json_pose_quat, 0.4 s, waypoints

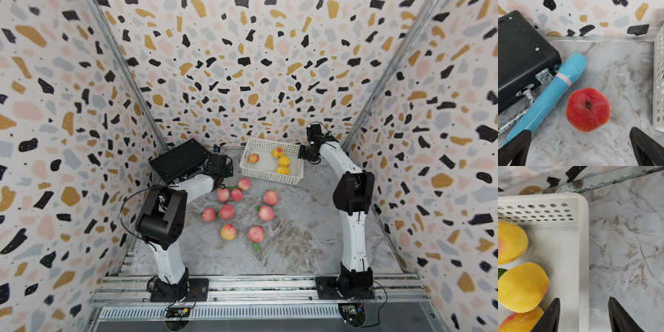R 582 -255 107, 48 -2 -88, -21 -97 -9, 47. L 505 204 107, 79 12 -60, 11 -99 -4, 94. Camera -57 65 790, 64 -2 -77, -1 -100 2
{"right": {"position": [0.582, -0.255, 0.107], "rotation": [0.017, -0.962, 0.116, -0.247], "gripper": 0.047}, "left": {"position": [0.505, 0.204, 0.107], "rotation": [0.045, -0.894, -0.040, -0.444], "gripper": 0.094}}

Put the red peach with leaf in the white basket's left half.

{"right": {"position": [0.582, -0.255, 0.114], "rotation": [0.022, -0.961, 0.116, -0.252], "gripper": 0.046}, "left": {"position": [0.544, 0.202, 0.027], "rotation": [0.043, -0.895, -0.037, -0.443]}}
